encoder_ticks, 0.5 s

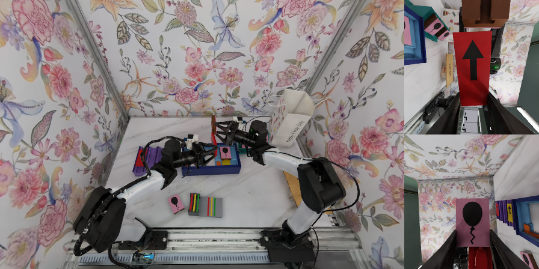R joints 23 98 58 38 -40 92, 404 -14 274, 45 89 -2, -6 0 -100, 53. L joints -31 78 40 33 40 -92, 282 5 271, 32 -95 -6, 9 -3 99, 43. Camera -135 57 881, 64 0 -77, -1 -100 0
2313,3164,2710,2480,1597,3089,53,1690,2935,2508,2424,2505,1005,43

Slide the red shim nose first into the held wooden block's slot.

2313,3164,2710,2480,1597,3089,41,1690,2932,2510,2444,2501,1004,30
